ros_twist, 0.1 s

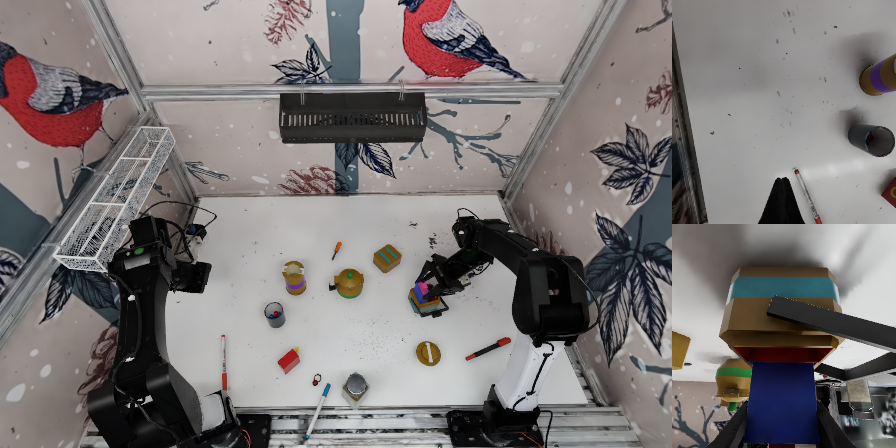R 314 -186 84, -16 64 -75, -97 -25 -1, 41. L 289 373 192, 41 -8 -91, -18 -98 0, 0. Camera -119 49 883, 64 0 -77, -1 -100 -1

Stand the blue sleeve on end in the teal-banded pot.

right_twist: {linear: {x: 0.014, y: 0.000, z: -0.048}, angular: {x: 0.03, y: -0.09, z: 0.06}}
right_gripper: {position: 0.031}
left_twist: {linear: {x: 0.000, y: 0.000, z: 0.000}, angular: {x: 0.00, y: 0.00, z: 0.00}}
left_gripper: {position: 0.000}
